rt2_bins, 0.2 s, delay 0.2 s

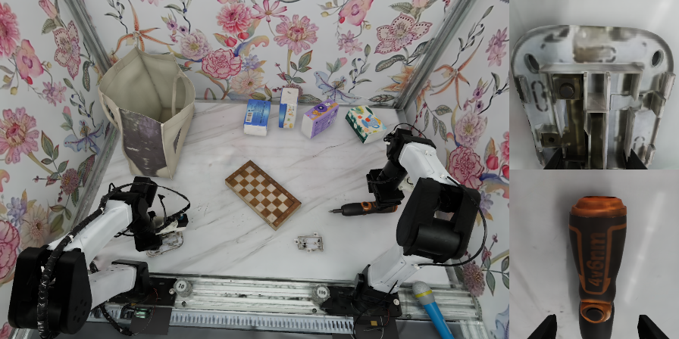R 280 -370 77, -4 -1 -100, -99 -15 4, 61. L 139 297 17, 0 1 -100, -92 -39 0, 42. Camera -150 -14 859, 55 2 -83, 4 -100 0

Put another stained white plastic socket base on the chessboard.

0 128 128 128 128 128 128 90 124 128 138 128 132 129 255
